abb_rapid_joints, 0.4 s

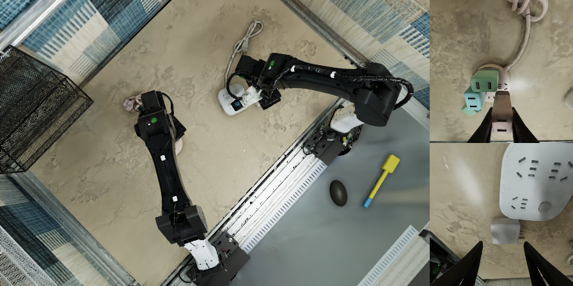R joints 18 93 63 -59 0 -56, 264 -218 67, -1 0 -100, 96 -28 -1, 64. L joints -29 128 118 -80 0 -25, 380 93 97, -2 1 -100, -7 -100 -1, 26. Camera 212 63 1011, 6 -6 -100, -73 -68 0
T_ROB_R: MoveAbsJ [18.3,93.5,62.5,-58.8,-0.2,-56.0], vmax, fine, tool0;
T_ROB_R: g_MoveTo 64.5;
T_ROB_L: MoveAbsJ [-29.1,128.3,117.7,-79.6,-0.2,-25.4], vmax, fine, tool0;
T_ROB_L: g_MoveTo 25.7;

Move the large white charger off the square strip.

T_ROB_R: MoveAbsJ [17.7,96.5,59.6,-53.0,-0.3,-58.3], vmax, fine, tool0;
T_ROB_R: g_MoveTo 80.3;
T_ROB_L: MoveAbsJ [-28.9,127.0,115.1,-76.3,-1.7,-25.7], vmax, fine, tool0;
T_ROB_L: g_MoveTo 0.0;
